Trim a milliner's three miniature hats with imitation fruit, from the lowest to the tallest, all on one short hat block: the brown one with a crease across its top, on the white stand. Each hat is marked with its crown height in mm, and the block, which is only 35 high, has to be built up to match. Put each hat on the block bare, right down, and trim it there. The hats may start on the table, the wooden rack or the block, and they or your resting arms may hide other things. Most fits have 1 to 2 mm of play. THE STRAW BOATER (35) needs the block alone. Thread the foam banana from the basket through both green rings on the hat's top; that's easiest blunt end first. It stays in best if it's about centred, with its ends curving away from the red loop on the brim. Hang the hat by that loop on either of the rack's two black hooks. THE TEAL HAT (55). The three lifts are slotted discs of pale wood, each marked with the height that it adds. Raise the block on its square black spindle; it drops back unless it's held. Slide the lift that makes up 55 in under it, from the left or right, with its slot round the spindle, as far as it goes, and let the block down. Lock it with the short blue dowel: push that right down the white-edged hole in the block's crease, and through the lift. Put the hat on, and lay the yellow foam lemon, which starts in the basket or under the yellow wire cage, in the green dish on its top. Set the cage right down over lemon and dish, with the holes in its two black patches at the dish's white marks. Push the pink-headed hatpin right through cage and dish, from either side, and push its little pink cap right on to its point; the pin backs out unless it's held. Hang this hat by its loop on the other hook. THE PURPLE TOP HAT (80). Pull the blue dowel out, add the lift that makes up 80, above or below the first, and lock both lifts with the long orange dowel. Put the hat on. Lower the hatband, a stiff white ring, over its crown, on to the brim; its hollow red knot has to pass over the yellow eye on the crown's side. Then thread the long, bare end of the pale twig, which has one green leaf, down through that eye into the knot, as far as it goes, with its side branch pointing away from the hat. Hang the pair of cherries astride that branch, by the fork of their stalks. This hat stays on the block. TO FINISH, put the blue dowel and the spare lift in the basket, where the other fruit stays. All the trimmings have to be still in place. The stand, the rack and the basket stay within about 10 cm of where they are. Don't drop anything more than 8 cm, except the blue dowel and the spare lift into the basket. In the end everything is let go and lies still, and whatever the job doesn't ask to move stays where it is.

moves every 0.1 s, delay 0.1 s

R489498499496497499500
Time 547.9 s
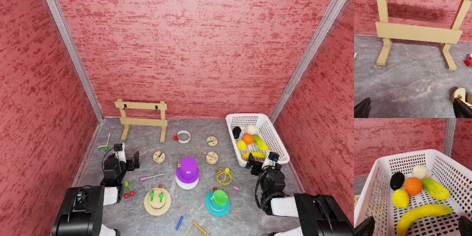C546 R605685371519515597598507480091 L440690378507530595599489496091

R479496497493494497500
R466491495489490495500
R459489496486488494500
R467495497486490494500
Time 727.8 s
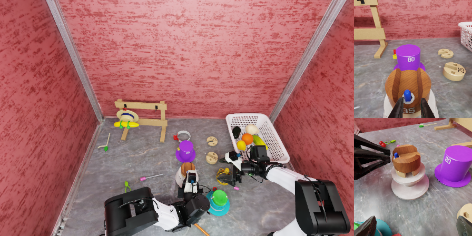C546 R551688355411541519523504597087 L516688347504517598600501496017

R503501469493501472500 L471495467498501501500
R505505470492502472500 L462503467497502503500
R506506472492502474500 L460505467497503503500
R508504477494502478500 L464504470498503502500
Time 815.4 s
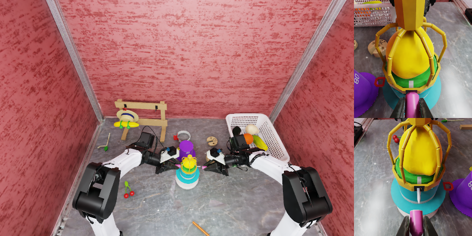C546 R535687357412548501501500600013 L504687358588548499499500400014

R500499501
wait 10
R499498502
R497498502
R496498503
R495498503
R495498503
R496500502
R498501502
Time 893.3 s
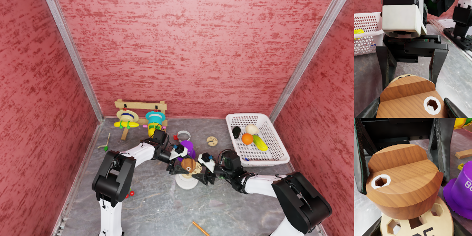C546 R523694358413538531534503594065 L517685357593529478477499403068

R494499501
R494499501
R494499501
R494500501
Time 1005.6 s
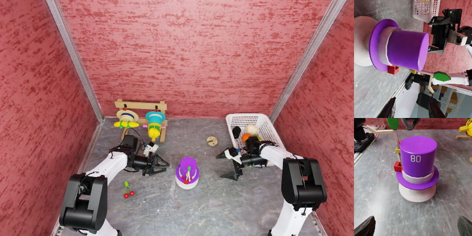C546 R551686358407536497496499600090 L488680351592540501540408507034

L454526480481500528500
L455524483481500527500
L455523487482499527500
L454522488482498527500
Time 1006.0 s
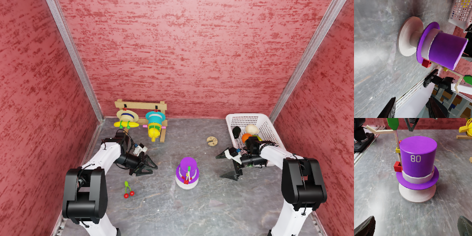C546 R551686358407536497496499600090 L474687352577564497563425519034

L454521489482497527500
L453520489482496527500
L453519490482496527500
L453519490482495527500
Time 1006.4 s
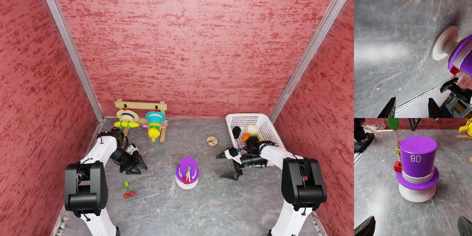C546 R551686358407536497496499600090 L459693353555583491581449528034

L455518490482494526500
L466513488485495520500
L470511487485495517500
L473508487486495516500
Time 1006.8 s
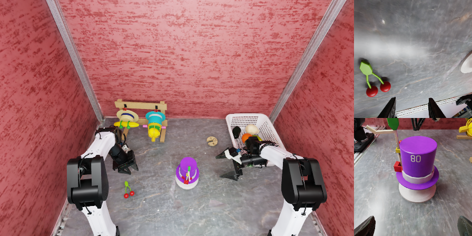C546 R551686358407536497496499600090 L449697355538591486589468533034

L474508489487495515500
L477507488488495513500
L483505487489495509500
L485504487490495508500
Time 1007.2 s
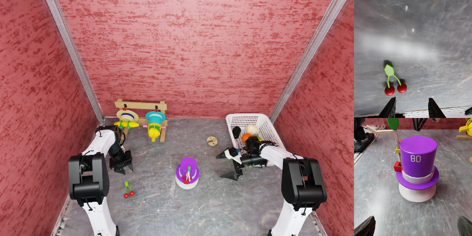C546 R551686358407536497496499600090 L442699355526595481592482536034

L487503488491496507500
L488503488491496507500
L488503488491496506500
L488503488491496506500
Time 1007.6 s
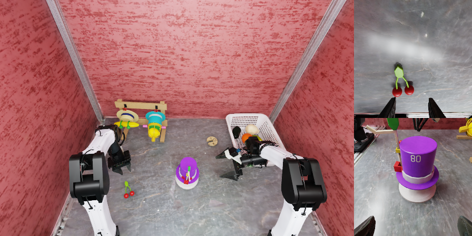C546 R551686358407536497496499600090 L439700356520596480592489537034

L489503488491495506500
L492501487491496504500
L495500487492496503500
L497500486492496502500
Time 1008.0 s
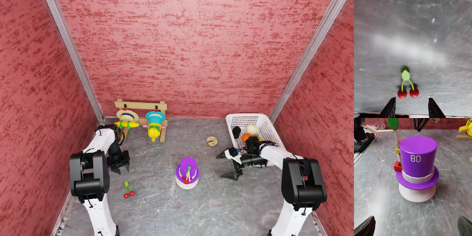C546 R551686358407536497496499600090 L437701356516596478592494539034

L498500486493496501500
L498500486493497501500
L498500486493497501500
L499500488493497500500
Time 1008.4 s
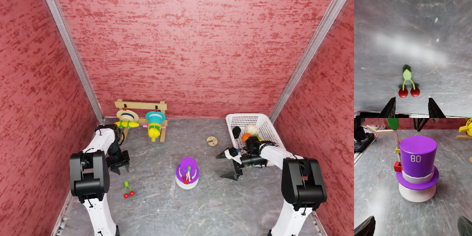C546 R551686358407536497496499600090 L436701355515596477592495540034

L499501491495498500500
L500501494497499500500
L500500497
hold
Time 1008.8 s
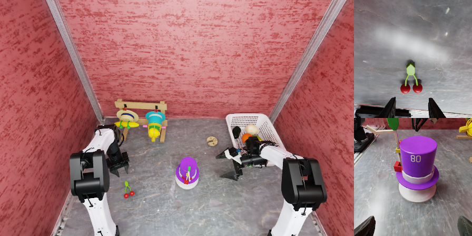C546 R551686358407536497496499600090 L436701353515595473591497542034

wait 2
L502513496496500500500
L503524493494500499500
L503525493494500499500
L503526496496500500500
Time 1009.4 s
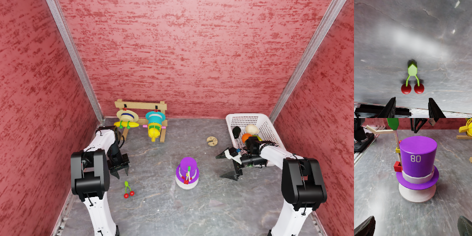C546 R551686358407536497496499600090 L436704350516593468591499542034

L503522500
L503521502
L503520502
L502518503501501500500
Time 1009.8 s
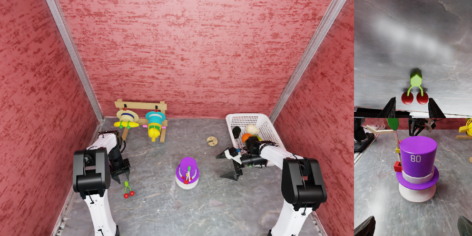C546 R551686358407536497496499600090 L436710348516592465590500543034

L502513504
L502512504
L503512502
L503513501
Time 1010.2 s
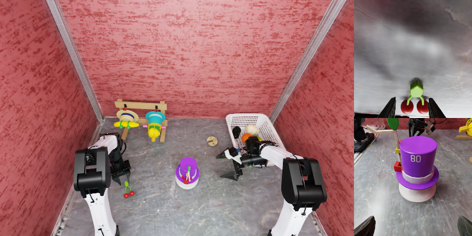C546 R551686358407536497496499600090 L436713348516592465590500543034

L504513501
L503512502
L503509503
L503507503
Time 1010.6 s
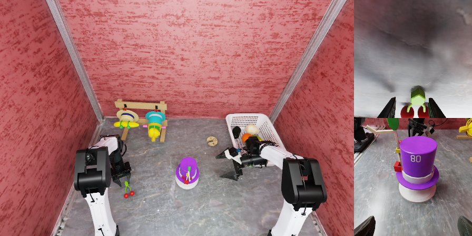C546 R551686358407536497496499600090 L436716347516592465590500543034

L503505503
L503505502
L504504502
L504504502
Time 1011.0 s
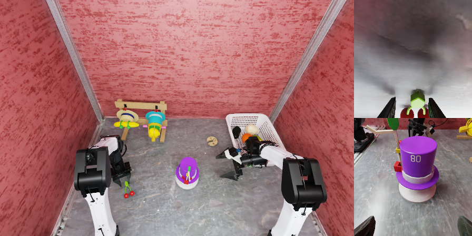C546 R551686358407536497496499600090 L436717348516592465590500543034

L503503502
L502502501
hold
hold
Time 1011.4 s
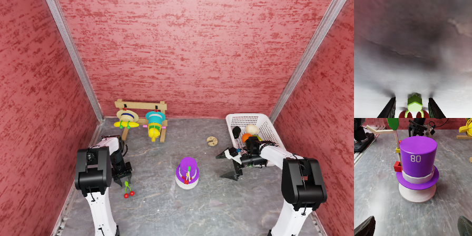C546 R551686358407536497496499600090 L437717348516592465591500542034

hold
L501500500500500500473
L501500500500500500473
L500500500500500500486
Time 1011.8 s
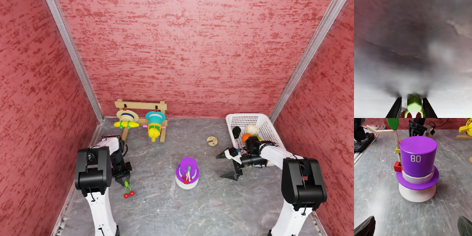C546 R551686358407536497496499600090 L437717348516592465591500542015

L500500500500500500493
L500500500500499500493
L500500500500499500493
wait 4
L500488499
